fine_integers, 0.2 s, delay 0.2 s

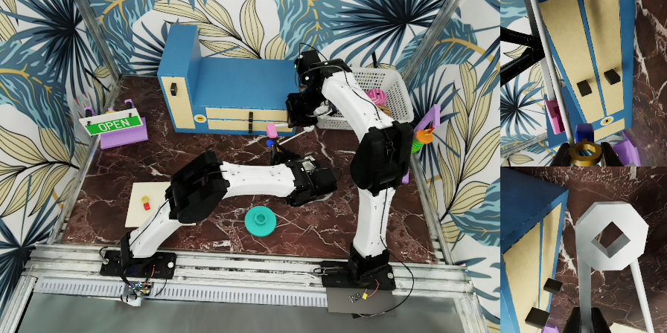R 410 -110 154, 14 27 -95, -93 -28 -21, 6. L 315 -62 144, 93 31 -22, -29 22 -93, 22. Camera -173 6 848, 52 0 -86, 4 -100 2
41018,-11025,15434,-23002,16652,636,647,31505,-6227,14418,-13154,12914,-6773,2190

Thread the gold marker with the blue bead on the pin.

40799,-11074,15317,-22731,16854,1229,0,30403,-5387,14996,-16352,14317,-7465,0
